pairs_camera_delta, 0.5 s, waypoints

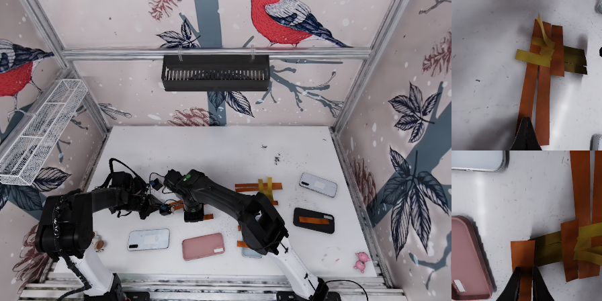R -114 243 915, -5 61 79, -10 -79 60, 16. L -250 219 975, 70 25 67, 47 55 -70, 0. Camera 912, -1 -62 -78

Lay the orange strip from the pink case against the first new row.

R: position x=-6 y=-21 z=+23 rotation rx=-1.1 ry=-6.6 rz=-8.4 grip=-5 | L: position x=-4 y=+10 z=+3 rotation rx=-1.7 ry=-1.4 rz=+0.4
